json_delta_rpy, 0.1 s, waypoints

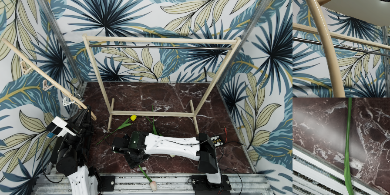R 83 87 125, 0 2 -100, 55 -84 -2, 41. L 188 266 435, 67 -44 60, -57 -82 3, 7. Camera -109 60 881, 62 -2 -79, -1 -100 2

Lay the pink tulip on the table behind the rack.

{"right": {"position": {"x": -2.9, "y": -6.3, "z": 0.4}, "rotation": {"roll": -2.0, "pitch": 0.5, "yaw": -0.1}}, "left": {"position": {"x": 4.4, "y": 1.6, "z": 1.5}, "rotation": {"roll": 0.0, "pitch": 1.3, "yaw": 0.0}, "grip": 0.00}}
